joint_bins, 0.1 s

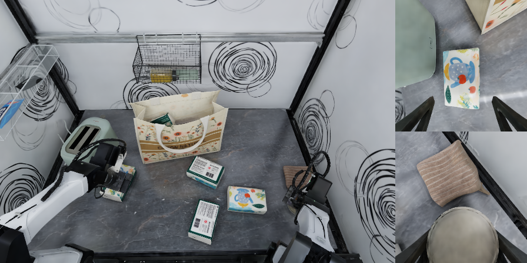R joints -36 62 24 -18 0 0, 214 -455 58, 46 -33 -82, -57 -82 0, 79. L joints -19 74 49 -42 -12 2, 286 248 113, 44 8 -90, -26 -94 -21, 94. Camera -127 -51 879, 64 -1 -77, -1 -100 1

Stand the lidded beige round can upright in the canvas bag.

128 128 128 128 128 128 197 128 128 128 128 128 128 255
